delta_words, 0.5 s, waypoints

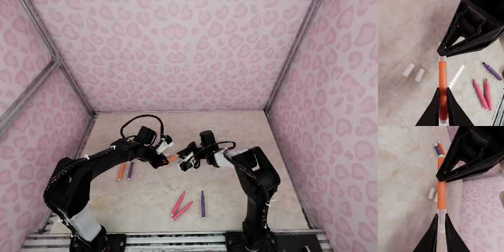R -50 795 482, -86 46 22, -32 -83 46, 14. L -118 790 438, 54 83 16, 61 -26 -75, 14. Camera 881, 0 77 64, 100 1 0

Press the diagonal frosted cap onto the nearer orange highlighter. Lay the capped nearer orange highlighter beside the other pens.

R right 15 up 18 near 1 tipaway 1 ccw 3 tipleft 1 open 17 L left 7 up 12 near 8 tipaway 2 cw 1 tipright 2 close 5
